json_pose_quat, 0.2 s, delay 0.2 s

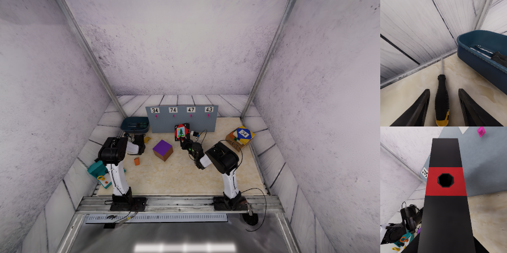R 398 -9 144, 81 59 -4, 39 -59 -71, 30. L 435 430 42, 51 77 -39, 83 -56 0, 50. Camera -142 -67 893, 66 0 -75, 0 -100 0
{"right": {"position": [0.398, -0.009, 0.144], "rotation": [0.451, -0.718, 0.056, -0.527], "gripper": 0.030}, "left": {"position": [0.435, 0.430, 0.042], "rotation": [0.260, -0.734, -0.393, -0.489], "gripper": 0.050}}

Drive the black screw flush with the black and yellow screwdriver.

{"right": {"position": [0.398, -0.009, 0.145], "rotation": [0.451, -0.717, 0.056, -0.528], "gripper": 0.000}, "left": {"position": [0.434, 0.431, 0.018], "rotation": [0.264, -0.739, -0.391, -0.482]}}
